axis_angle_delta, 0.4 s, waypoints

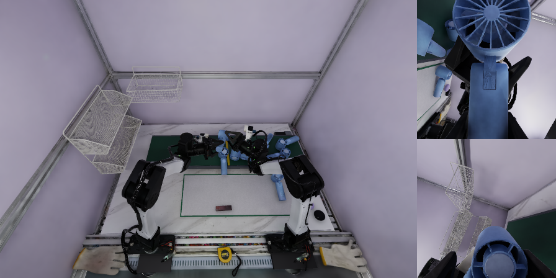R 462 -50 206, 64 76 8, 30 -15 -94, 73. L 388 -10 219, 23 -97 -7, 26 0 96, 34. Camera -118 64 894, 63 -1 -78, -1 -100 1

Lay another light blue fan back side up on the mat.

right position: -2.9 -4.5 -1.6; rotation: -0.95 -0.24 0.19 11.1; gripper: 7.4
left position: -1.4 2.7 -1.6; rotation: 0.96 -0.28 0.06 13.9; gripper: 2.1
